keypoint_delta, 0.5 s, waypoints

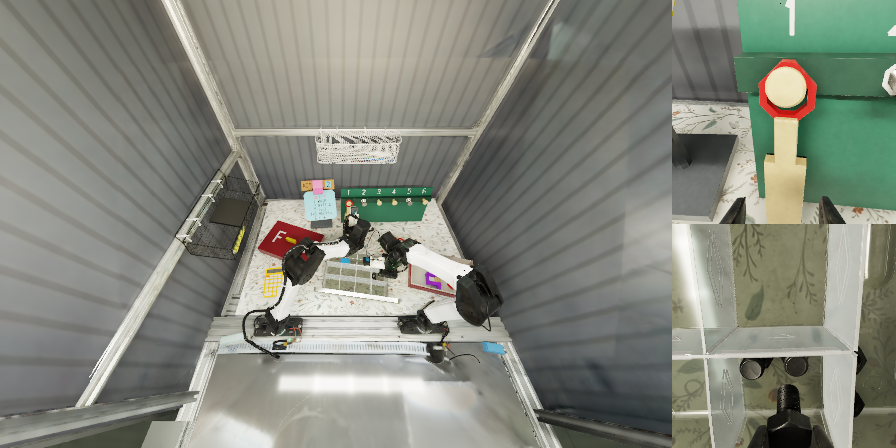R 199 829 354, -20 98 3, 15 0 99, 21. L 62 753 621, -13 22 97, 99 4 12, 39. Camera 897, -1 79 61, 100 2 0

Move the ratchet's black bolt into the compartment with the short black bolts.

R502514496512502518506503476 L500500500504500501496500499
